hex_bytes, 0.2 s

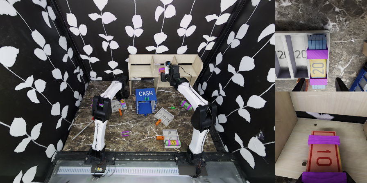R 222 615 692, -13 49 86, 99 0 15, 51. L -123 800 568, -1 100 7, 95 -2 31, 44. Camera 883, 1 77 64, 100 -1 0

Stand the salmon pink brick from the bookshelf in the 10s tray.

8067FD8027F87EA7FA9FE7FF7FF80480080C800857
